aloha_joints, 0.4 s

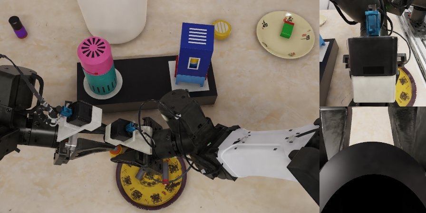R joints 48 105 41 27 -37 -22, 208 69 73, -1 88 -47, 100 -1 -3, 27. L joints -18 76 34 -11 61 49, 210 83 146, 1 -92 -39, -100 0 -1, 25. Camera 3 -2 745, 41 -2 -91, -1 -100 2
[-0.315, 1.322, 0.588, -0.192, 1.060, 0.858, 0.27, 0.831, 1.830, 0.711, 0.472, -0.647, -0.392, 0.29]

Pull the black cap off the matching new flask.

[-0.313, 1.326, 0.585, -0.200, 1.061, 0.852, 0.00, 0.832, 1.830, 0.713, 0.489, -0.647, -0.384, 0.00]
